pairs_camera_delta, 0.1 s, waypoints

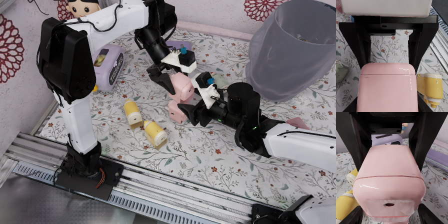R 66 -40 655, -70 -35 62, 66 -64 39, 74. L 31 -83 646, 50 77 39, -67 63 -39, 55. Camera 695, -2 -53 -85

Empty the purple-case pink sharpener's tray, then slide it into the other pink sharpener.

R: position x=-1 y=+0 z=+0 rotation rx=+0.1 ry=-0.2 rz=-0.2 grip=+1 | L: position x=+0 y=+0 z=+0 rotation rx=-0.2 ry=+0.0 rz=+0.4 grip=-25
